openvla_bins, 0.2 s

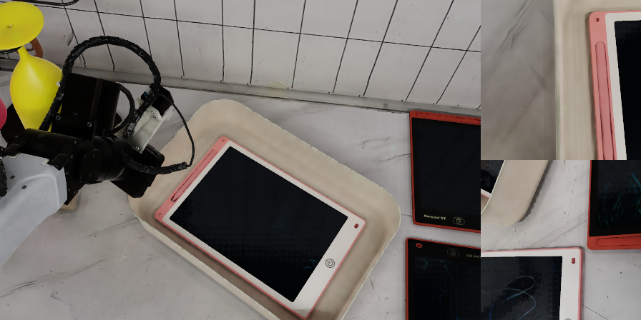R 266 321 563, -41 -22 89, 81 36 46, 39. L -137 2 796, 34 3 94, 80 52 -31, 3. Camera 766, 1 -51 -86

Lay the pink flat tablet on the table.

115 98 125 122 133 131 123 128 128 128 128 128 128 0
